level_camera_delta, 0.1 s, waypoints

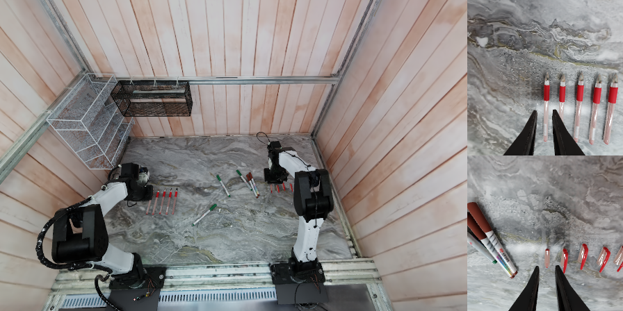R 190 844 507, -1 100 6, 100 1 0, 24. L -406 843 439, -3 94 34, 100 1 4, 24. Camera 889, 0 78 63, 100 0 0

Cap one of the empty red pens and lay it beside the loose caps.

R500522502494499498499 L502522499492503499501
